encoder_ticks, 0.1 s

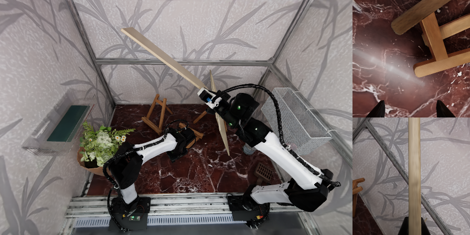R joints 43 76 86 -8 13 -49, 335 -48 486, 87 50 4, 30 -59 75, 8. L joints -49 98 74 -59 -5 -81, 228 65 90, 13 -1 -99, 52 -85 8, 54. Camera -144 94 876, 65 -3 -76, -2 -100 2
2538,2907,3026,1953,2199,1488,8,1489,3168,2888,1372,1987,1131,54

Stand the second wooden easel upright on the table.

2538,2907,3026,1953,2199,1488,0,1527,3255,3054,1262,1990,1054,54
